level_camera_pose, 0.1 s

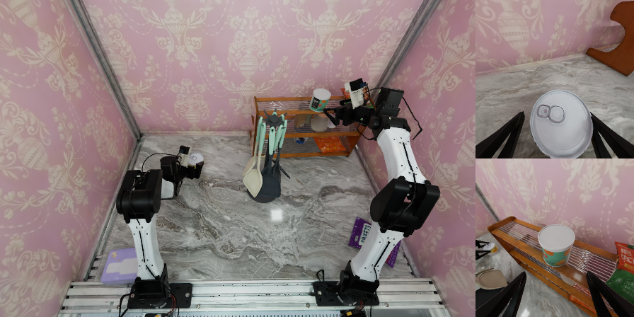R 367 522 680, -52 32 79, 84 1 54, 87. L -200 809 649, 36 33 87, 93 -1 -37, 89. Camera 857, 1 77 63, 100 -1 0
R592630420448532579584501554087 L450702412536533587593499463089

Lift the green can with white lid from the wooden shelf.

R588633428448532579584501555088 L449694406537533587592499461090
